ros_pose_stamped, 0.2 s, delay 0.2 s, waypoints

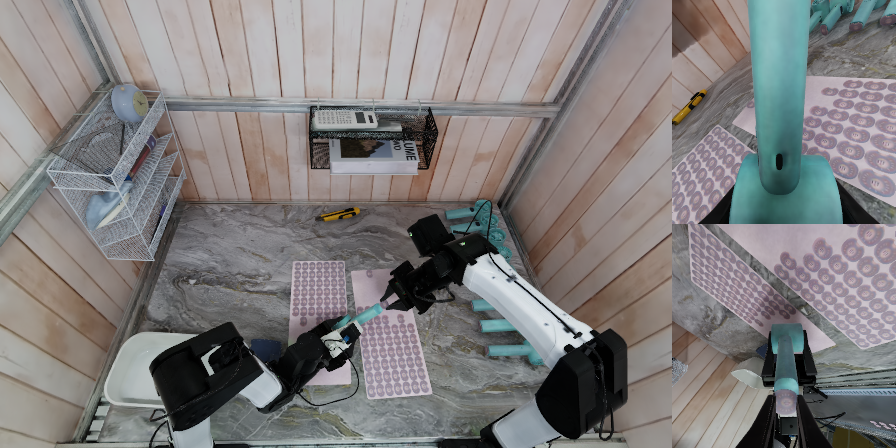R 276 -94 188, 2 53 -85, -74 -56 -37, 19. L 265 -5 66, 69 -64 -34, -72 -57 -39, 53. Camera -93 48 896, 64 -3 -76, -2 -100 3
right_pose: {position: {x: 0.2757, y: -0.0944, z: 0.1884}, orientation: {x: -0.877, y: 0.394, z: 0.102, w: 0.255}}
right_gripper: {position: 0.0188}
left_pose: {position: {x: 0.2652, y: -0.0055, z: 0.0662}, orientation: {x: 0.682, y: -0.452, z: 0.568, w: 0.092}}
left_gripper: {position: 0.0525}

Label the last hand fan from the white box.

right_pose: {position: {x: 0.2755, y: -0.0923, z: 0.1995}, orientation: {x: -0.874, y: 0.388, z: 0.094, w: 0.275}}
right_gripper: {position: 0.0149}
left_pose: {position: {x: 0.2659, y: -0.0072, z: 0.0729}, orientation: {x: 0.675, y: -0.446, z: 0.580, w: 0.097}}
left_gripper: {position: 0.0111}
